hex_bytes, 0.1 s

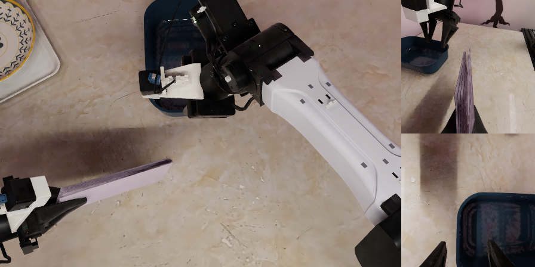R -24 638 261, -48 87 11, -9 -18 98, 47. L -188 607 84, 87 34 36, 39 -2 -92, 9. Camera 761, 0 96 29, 100 0 0

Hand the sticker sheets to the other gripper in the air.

8AE72979F8BD84F7A351A800800800800800800F51
